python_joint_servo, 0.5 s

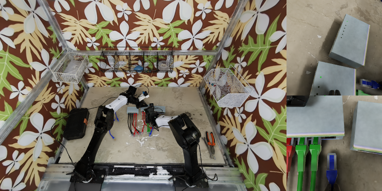R joints 33 117 64 -2 18 22, 417 -81 15, 61 6 -79, 10 -100 0, 6. L joints -22 153 131 -34 46 30, 512 -38 47, 5 -80 -59, -93 -25 26, 0. Camera -97 -48 886, 65 4 -76, 4 -100 -2
right.servo_j([0.579, 2.034, 1.123, -0.042, 0.314, 0.392])
right.gripper.move(0.006)
left.servo_j([-0.391, 2.677, 2.289, -0.595, 0.807, 0.526])
left.gripper.move(0.000)

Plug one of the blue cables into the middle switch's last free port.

right.servo_j([0.565, 2.037, 1.143, -0.027, 0.292, 0.347])
right.gripper.move(0.000)
